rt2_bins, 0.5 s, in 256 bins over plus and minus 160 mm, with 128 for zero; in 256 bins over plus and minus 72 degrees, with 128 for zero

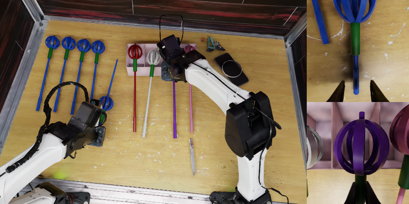R 459 -86 82, 45 -1 -89, 0 -100 2, 15. L 232 197 42, 33 -7 -94, -20 -98 1, 40. Camera 1 6 846, 40 -2 -92, 0 -100 2

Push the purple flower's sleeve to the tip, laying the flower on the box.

0 126 127 125 128 128 128 218 124 130 115 130 130 128 148
